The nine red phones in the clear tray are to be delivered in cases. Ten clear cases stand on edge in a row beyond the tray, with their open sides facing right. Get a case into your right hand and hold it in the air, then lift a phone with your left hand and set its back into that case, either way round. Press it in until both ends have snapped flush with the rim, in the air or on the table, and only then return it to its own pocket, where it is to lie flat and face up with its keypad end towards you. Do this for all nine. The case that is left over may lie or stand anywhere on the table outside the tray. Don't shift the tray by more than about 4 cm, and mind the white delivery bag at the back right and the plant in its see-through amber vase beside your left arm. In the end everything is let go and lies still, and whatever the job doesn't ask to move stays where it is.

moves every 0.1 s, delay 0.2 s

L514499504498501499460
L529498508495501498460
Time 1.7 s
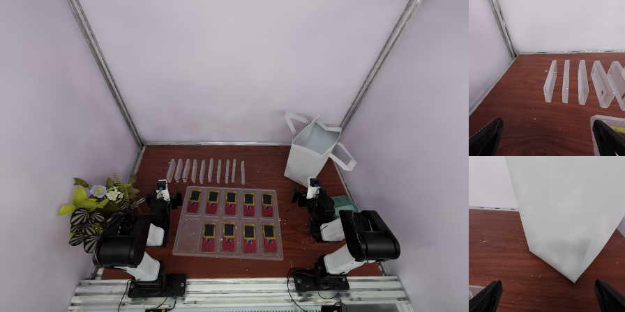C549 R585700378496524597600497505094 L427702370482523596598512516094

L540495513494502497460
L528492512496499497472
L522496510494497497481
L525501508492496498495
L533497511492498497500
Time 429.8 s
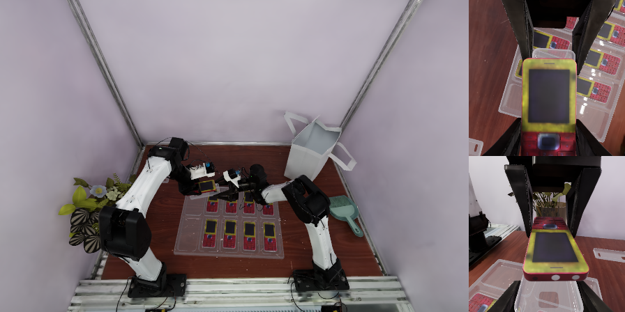C549 R484687357402502478478501598054 L469681360543590508523498403052

R498501499 L505496502504503494490
L505492502504503494490
L505491502504502494490
L505491501503502494490
L504491501503502494490
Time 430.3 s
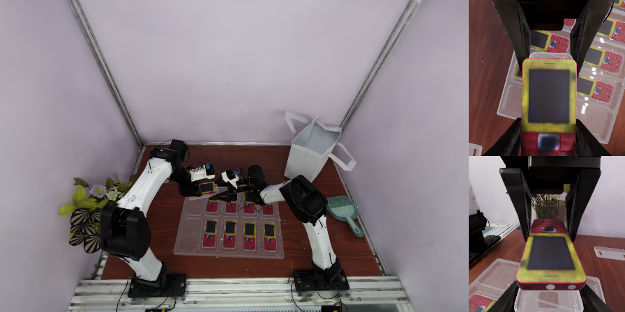C549 R482688357403502478478501598054 L469684360544590508521498402052

L504491500503502495490
L504492500503501496490
L503493500502501497490
L502494499
L501494499
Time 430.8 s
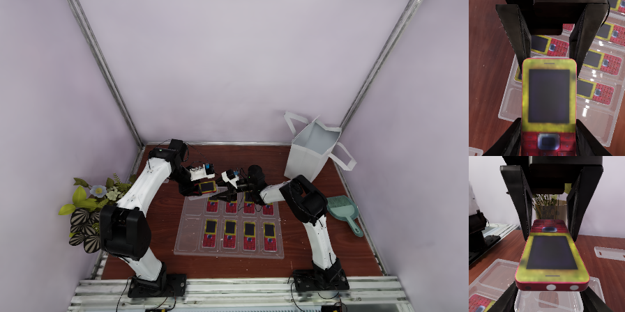C549 R482688357403502478478501598054 L470683361547588508520498402052

L500495499
L499496499
L499496499
L499498500
hold
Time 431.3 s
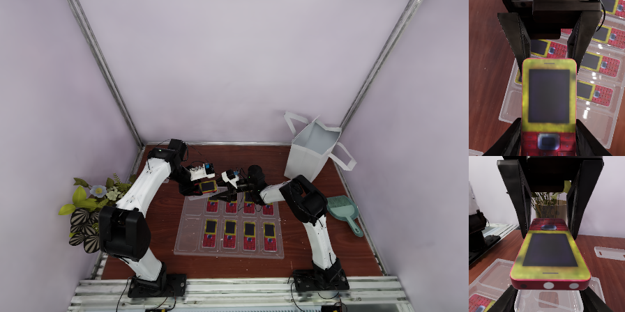C549 R482688357403502478478501598054 L471682360548587509520499402052

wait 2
L500504500
L501507500
L502510500
L502512500499500500490
L503512501
L503512501
L503510501
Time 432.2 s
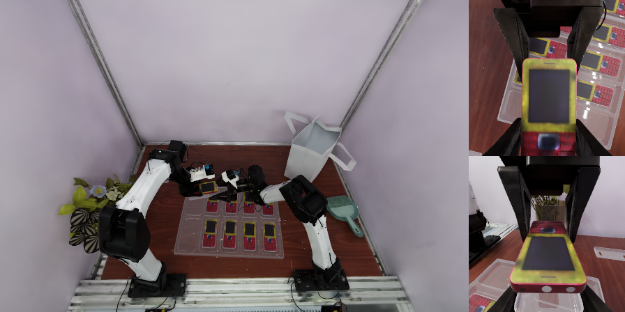C549 R482688357402502478478501598054 L471683360548587509520499402052

L503507501
L503504501
L503503501
L503504500
L503504500
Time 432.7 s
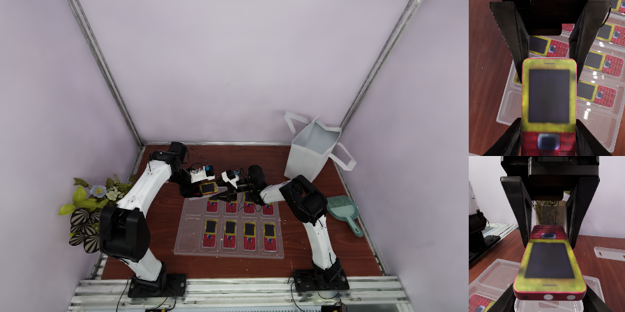C549 R482688357402502478478501598054 L471685360548587509520499402052

L502504500
L501503500
hold
hold
hold
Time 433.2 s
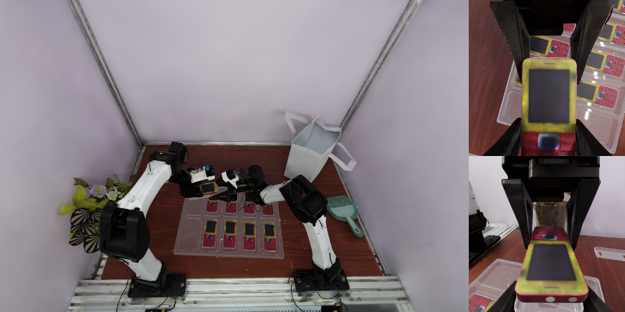C549 R482688357402502478478501598054 L471686361548587509520500402052

L501503499
L501504499
L500503500499501500521
L500502499499501500521
R500498500 L501501499499501500519
R500498500 L501502499
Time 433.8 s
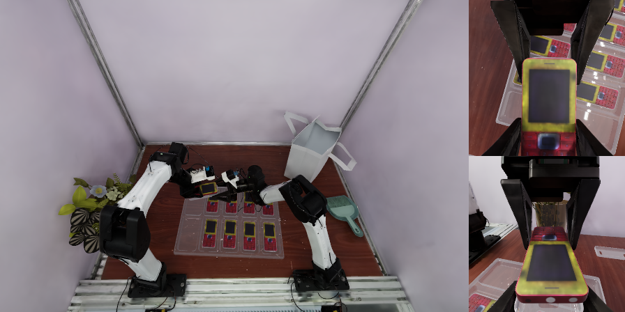C549 R482689357403502478478502598054 L471686361548587509520499402062

R500498500 L501502500
R500498500 L500502500
R500498500 L500509500
L500516500
L500516499
L500513501
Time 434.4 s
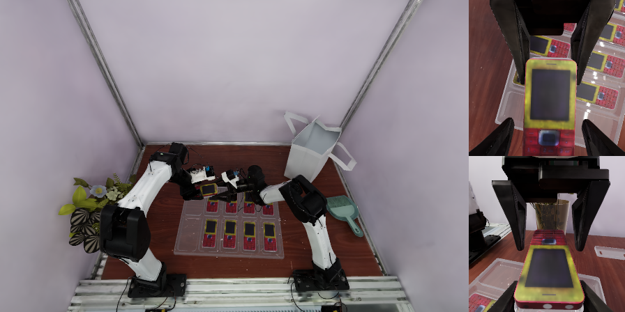C549 R482689357403502478478502597054 L471687360548587509520499402072

L501506503502500500460
L501504503502500500460
L500503502501501500460
R500498500 L500502502501501500460
R500498500 L500502502501501500460
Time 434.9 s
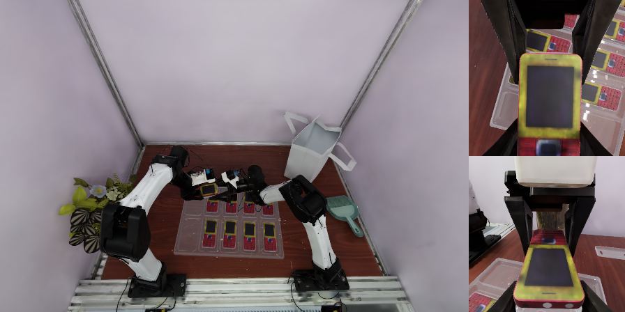C549 R482689357403502477478502597054 L471691360548587508520498402052

R500498500 L500502501501501500460
R500498500500500500527 L500502501
R500498500500500500527 L500502501
R500498500500500500523 L500502501
hold
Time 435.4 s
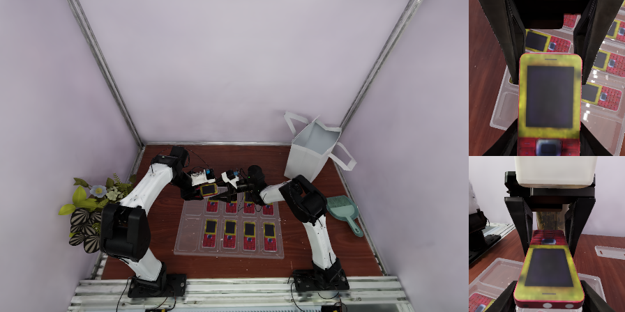C549 R482689357403502478478502597068 L471691360548587508520498402052

hold
hold
R500498500522500505500
R500498500544500510500
R500498500563500514500
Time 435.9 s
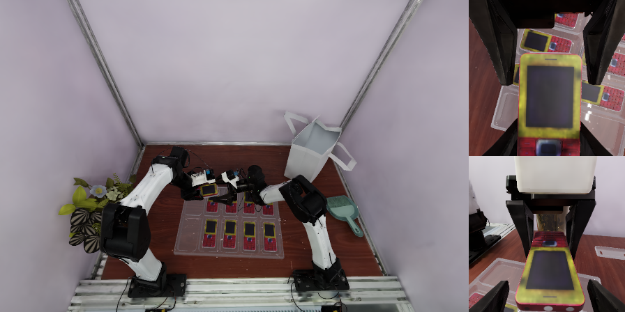C549 R482689357403502478478500597080 L471691361548587509519499402052

R500499500572500516500
R500498500577500517500
R500498500580500518500
R500499500581500518500
R500499500581500518500
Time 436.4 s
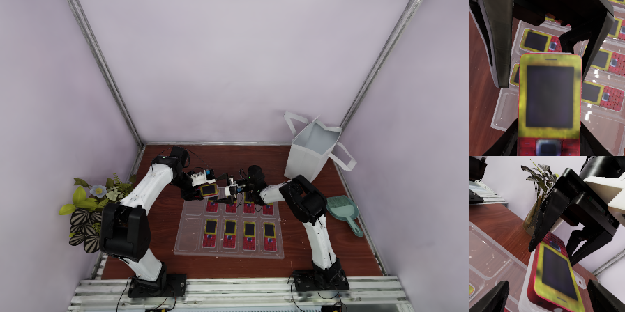C549 R482691358402501478483433572080 L471691360548587509519499402052

R491498498559500513471
R484498497536501508471
R483499497518501504484
R483504497508501500500
R487508499503502498500 L500498501
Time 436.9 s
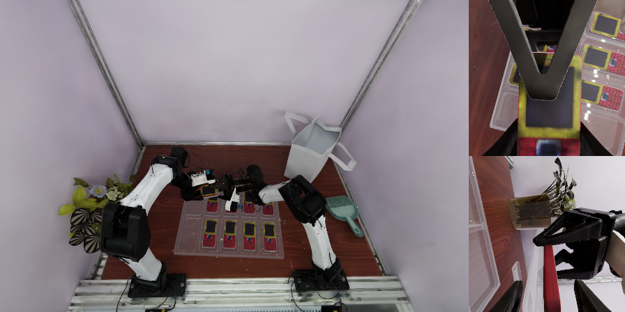C549 R479690359403499477499400507052 L471692360548587508519499402052

R488511500500502497500 L500499501
R489512500498502497500 L501499501
R489512500498501497500 L501499501
R492512500498501497500
R494513500498501498490
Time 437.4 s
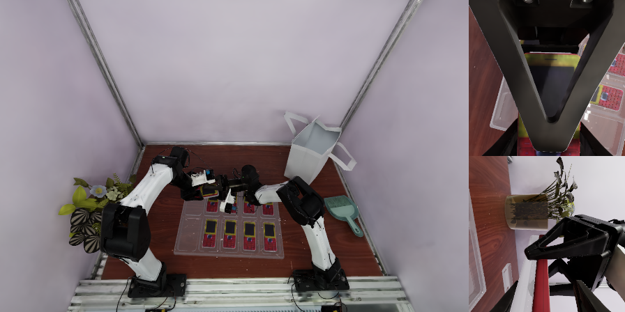C549 R475689358402499478501400501051 L471691360548587508519499402052

R495514499498500498490
R496512499499500498494
R496510498
R496510498
R496510499
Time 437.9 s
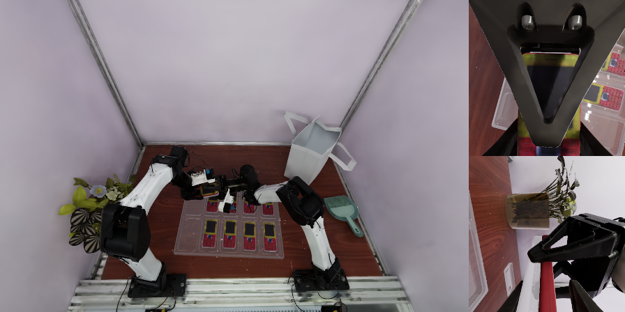C549 R474689358402500479500400502041 L471691361548587509519499402052

R498509500499500499483
R500509501499500499483
R501505501499500499491
hold
hold
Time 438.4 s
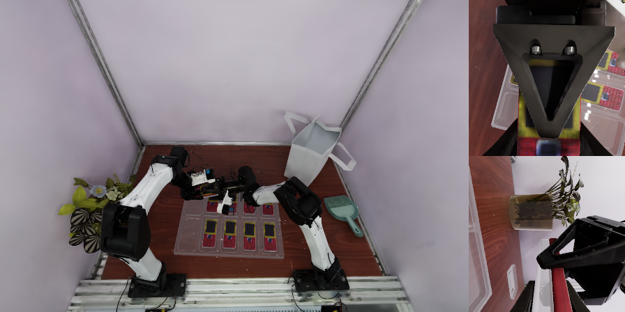C549 R472692357402501479499400502025 L471691361548587509520499402052

hold
L500501500500500499515
L500501500500500499515
L500501500500500500513
L499500499
hold
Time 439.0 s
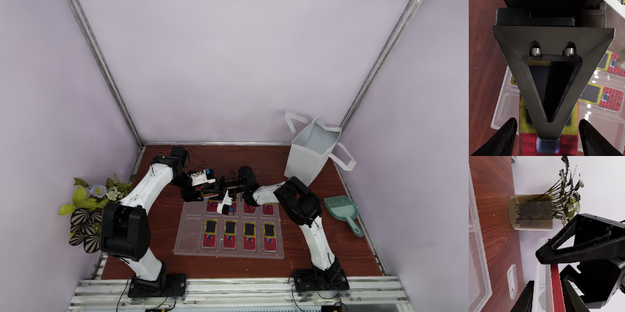C549 R472692357402501479499400502025 L471691361549587509520499402066

hold
R501499501500500500475 L498497499
R501499500500500500475 L498494499
R501499500500500501489 L498494499
R501499500500500501489 L498494500
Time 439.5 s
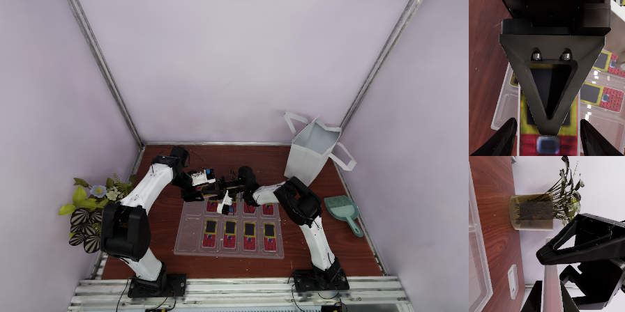C549 R472692357402501479498400503012 L471691361549587509519499402066

R501499500500500501489 L499494501
L499494502
L499494502
L499494502
L499495502
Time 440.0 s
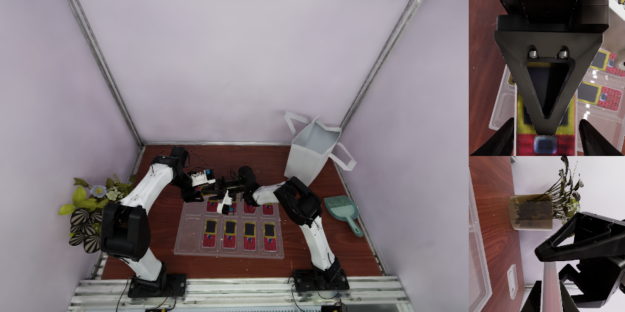C549 R472692357402501479499400503012 L471691360549587508519498402066

L499497501
R500502499
R500503500
R500503500
R500503500
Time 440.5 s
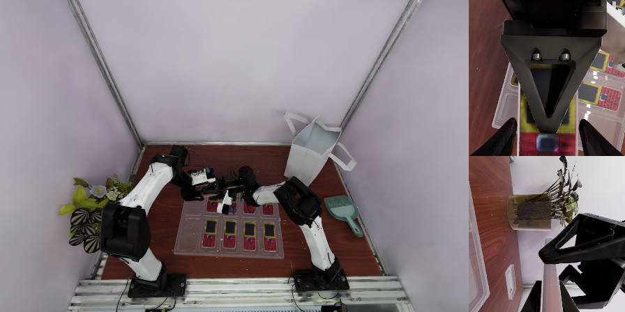C549 R472691357402500479500400502012 L471690360549587508519499402066

R500503499
R500502500
R500502500
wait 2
L500500500500500499460
L500500500500500499460
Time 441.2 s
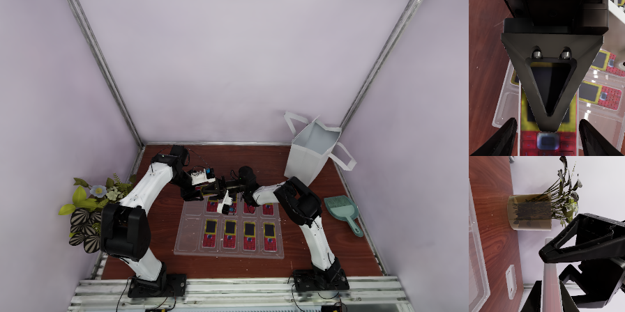C549 R472691357402500479499400502012 L471690360548587508519499402066

L500500500500500499460
L500500500500500499460
L500500500500500499460
R500501500500500499539
R500501500500500499539
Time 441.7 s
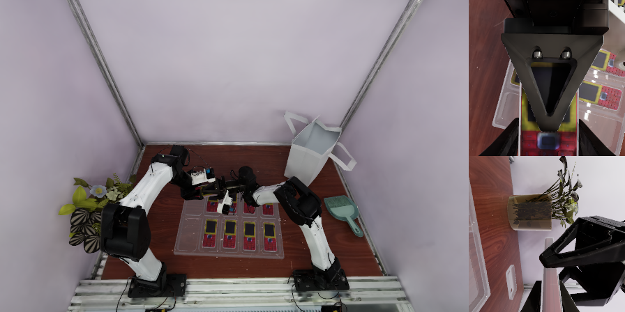C549 R472691357402500479499400503012 L471690360548587508519499402056

R500501500500500499528
hold
hold
hold
hold
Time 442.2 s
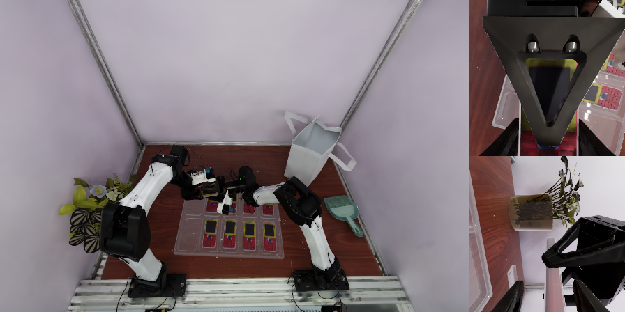C549 R472692357402501479498400503050 L471690360548587508519499402055

R515499504501500501515
R529499507501499501516
R531498507502499502509
R536491509503499503530
R537483506505498504529
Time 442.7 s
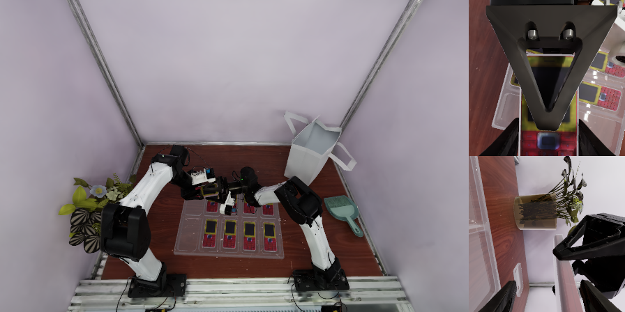C549 R477695358402503479496400505065 L471690360549587508519498402055

R538482503505498504515
R541477504505500503500 L498504502500494500490
R543476505506502503500 L496507504501488499490
R540477503505502503500 L495507506501484499490
R537471506505503503500 L494503510503481499490
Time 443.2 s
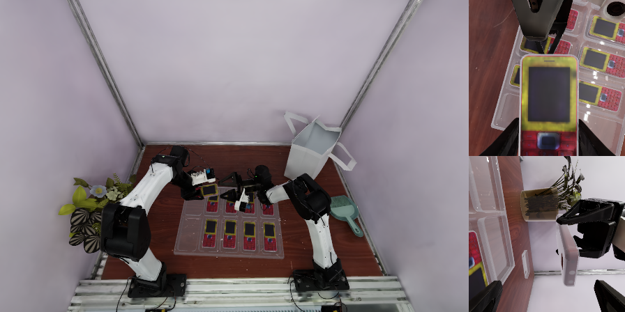C549 R492696363402503482496400507094 L471691360549587508521498402055

R533466508505504502500 L492500514505479499490
R530463508505504502500 L491502515505480500490
R519470503504502501500 L489504516504477500490
R509483499 L487506520505473500490
R503494496 L485507520505470500490
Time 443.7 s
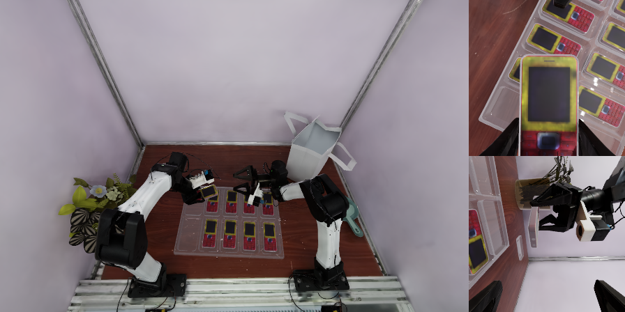C549 R506688369401501490498400502094 L470695360549586517539496408055

R501496496 L484506522506469500490
R501494496 L485504524507468500490
R501494496 L485504525507468500490
R501494497 L485503525507467500490
R501493497 L485503526508467499490
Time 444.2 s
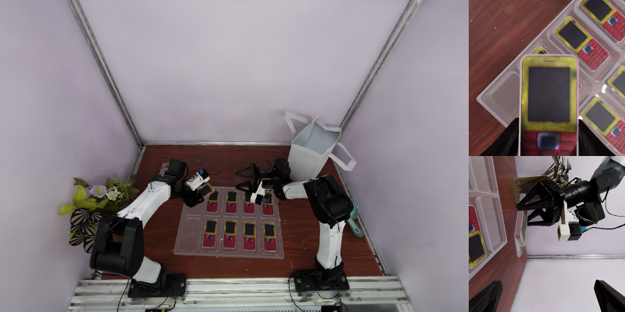C549 R508686369400502490498400503094 L466702362541586531566495425055

R500495498 L486502525508468499490
R500497499 L486502525508468499490
L487501524509467500490
L488502522509467500490
L489505519508467500490
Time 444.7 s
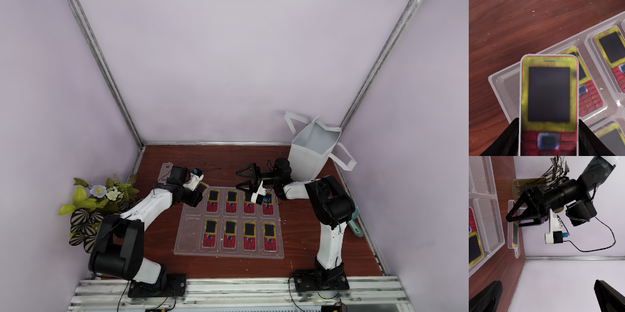C549 R508685368401501489498400502094 L461708365529585544588495452055

L488506517508466500490
L489507515507472501490
L489509513505479502490
L489508512503485502490
L490506511503489503490
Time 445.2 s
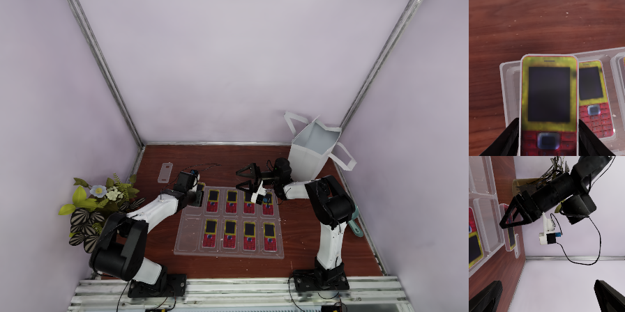C549 R508685368401501489498400502094 L460713366514584553598495481055

L492505509503491503490
L493506507502493503490
L494507506502493504490
L494505507502494504490
L494503507503495504490
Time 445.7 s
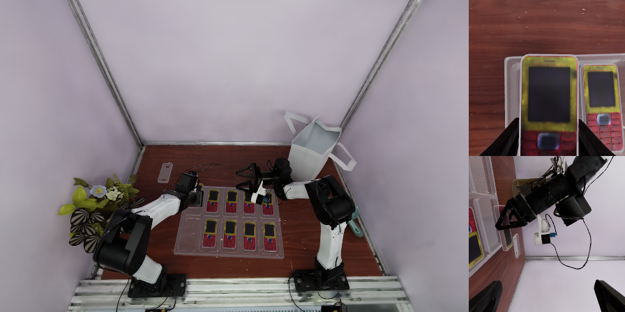C549 R508685368401501489498400502094 L459716367510585552599495490055

L494500508503495503490
L494499508504496503490
L494499508503496503490
L494499507503496504490
L495499506503496503490
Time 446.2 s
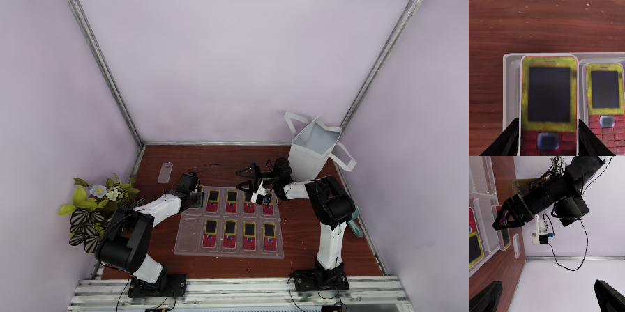C549 R508685368401501489498400502094 L459717367509585552600495491055

L496498505503498502490
L498497504
L499499502
hold
hold
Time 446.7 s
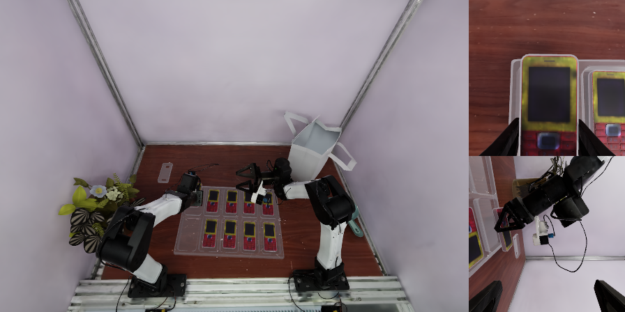C549 R508685368401501489498400502094 L458717369505584554600498494055

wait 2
L500508497497500501490
L499515496495500502490
L498521494493500502490
L498522494493500502490
L499516495494500502490
L499512496496500501490
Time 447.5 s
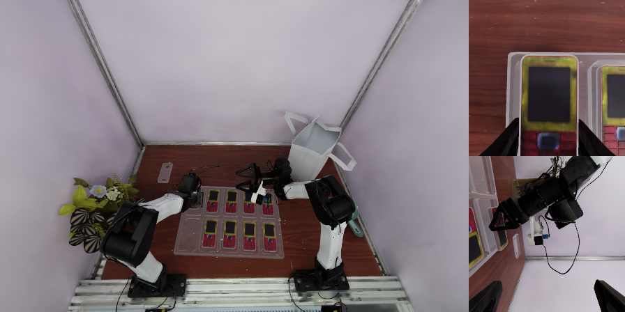C549 R508685368401501489498400502094 L457722367503586550600500495055

L499509497497500501490
L500508497497500501490
L500506497498500501514
L500503498498500501505
L500503497
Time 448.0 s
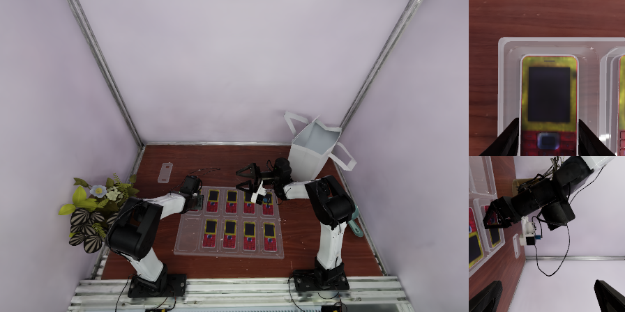C549 R508685368401501489498400502094 L457726366502589546600501495056

L499503497
L499503497
L499503497
L499503497
L499503497
L499502497
L501482502505500498500
L502461507511500496500
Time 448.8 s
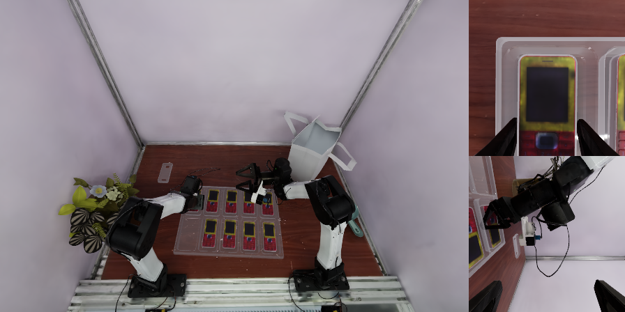C549 R508685368401501489498400502094 L457726366502589546600501494060

L503442510515500495500
L504427513517500494500
L504424511512500496500
L503425508507500497500
L501448503503500498500
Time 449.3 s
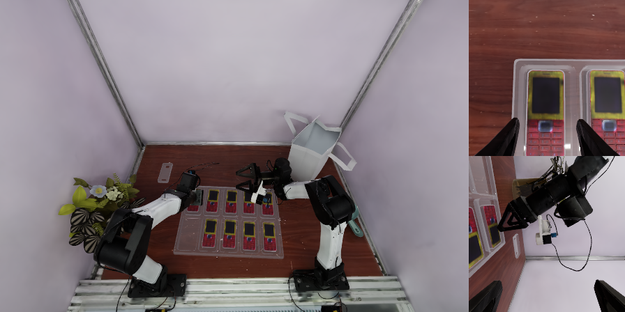C549 R508685368401501489498400502094 L458712369504583556600498495060

L499472496
L498492492
L499495494
L500492498
L501490500503500498500
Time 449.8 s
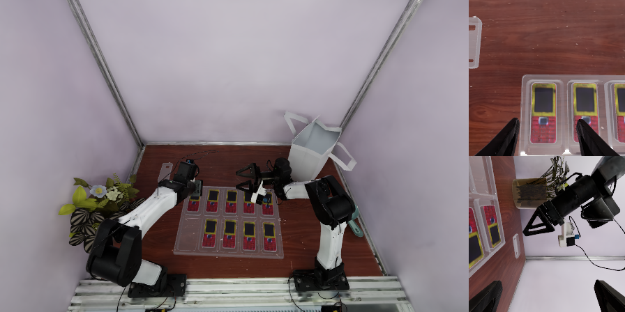C549 R508685368401501489498400502094 L458698371505582557600498495060

L501490501504500498500
L501491501504500498500
L501495501
hold
L501502501
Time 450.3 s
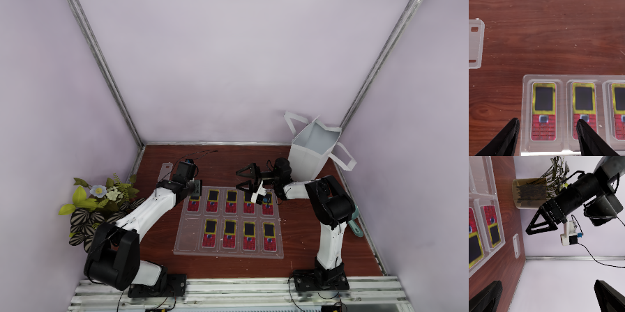C549 R508685368401501489498400502094 L458696370505581559600497495060

L501502501
hold
hold
hold
hold
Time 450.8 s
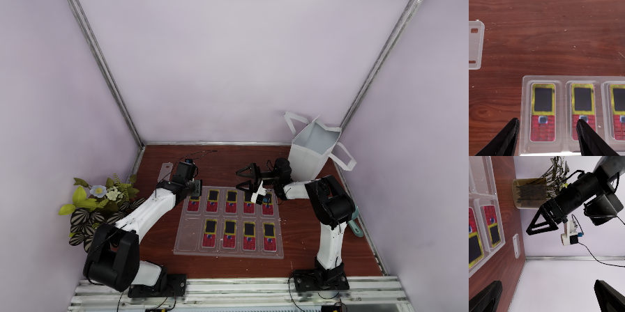C549 R508685368401501489498400502094 L458696370506580560600497495060

hold
hold
hold
hold
hold
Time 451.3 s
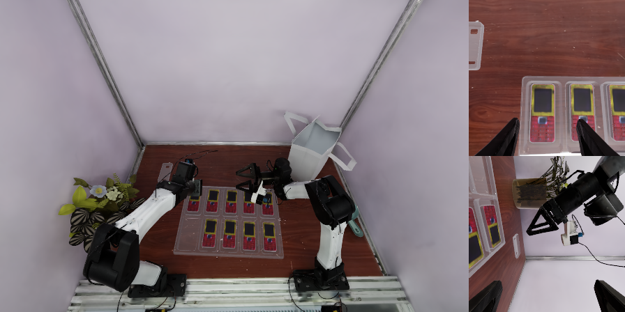C549 R508685368401501489498400502094 L458696370506580560600497494060

hold
hold
hold
hold
hold
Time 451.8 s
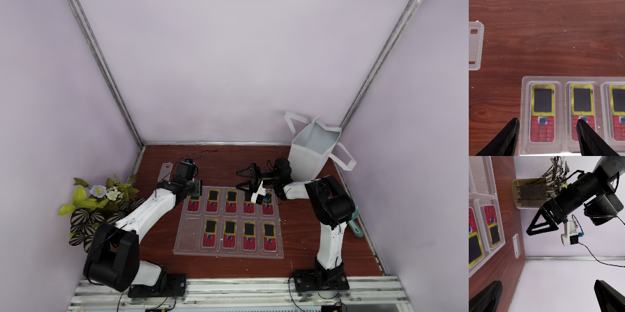C549 R508685368401501489498400502094 L458696370506580560600497494060

hold
hold
hold
hold
hold
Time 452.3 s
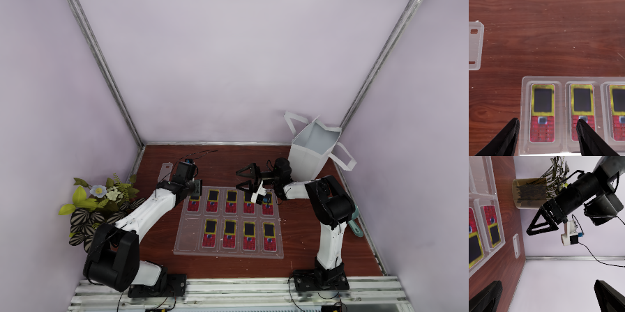C549 R508685368401501489498400502094 L458696370506580560600497494060

done
